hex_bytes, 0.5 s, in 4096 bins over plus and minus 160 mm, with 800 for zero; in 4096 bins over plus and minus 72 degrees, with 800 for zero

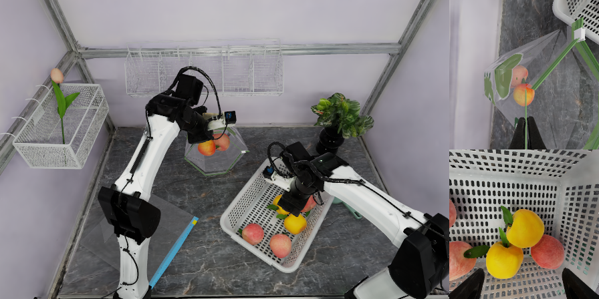R 212 728 410, -4 97 24, 55 -18 81, 85. L -49 595 570, 36 81 46, 12 45 -89, 1. Camera 872, 0 77 64, 100 0 0

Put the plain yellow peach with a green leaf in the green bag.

8297F7B648027FD8000E07F680B8157F57FE7FCFFF
